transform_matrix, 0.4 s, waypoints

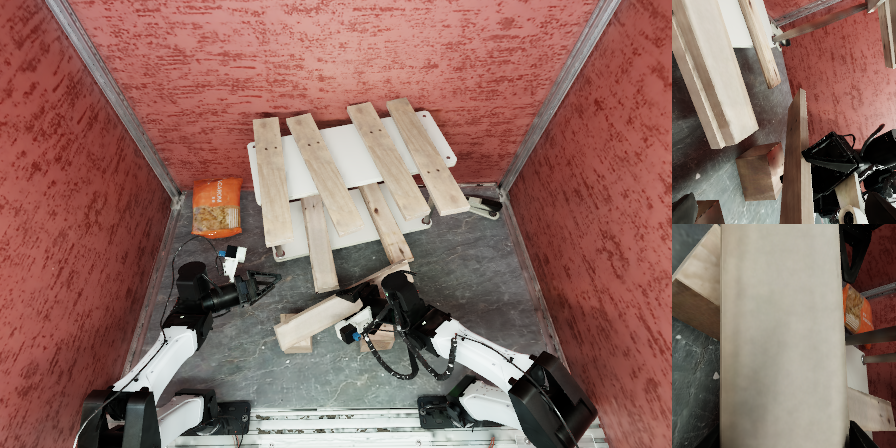R 230 -34 147, 33 81 -49, 61 22 76, 63. L 276 142 195, 38 -90 -21, -23 -32 92, 93. Camera -99 -18 1005, 56 0 -83, -3 -100 -2
right matrix: -0.721 0.610 0.330 0.230 0.552 0.216 0.806 -0.034 0.420 0.763 -0.492 0.147; gripper: 0.063
left matrix: 0.895 -0.226 0.384 0.276 0.305 -0.317 -0.898 0.142 0.325 0.921 -0.215 0.195; gripper: 0.093

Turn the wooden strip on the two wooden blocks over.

right matrix: -0.908 0.278 0.314 0.245 0.357 0.119 0.926 -0.029 0.220 0.953 -0.208 0.187; gripper: 0.047
left matrix: 0.958 -0.068 0.277 0.251 0.269 -0.108 -0.957 0.097 0.095 0.992 -0.086 0.196
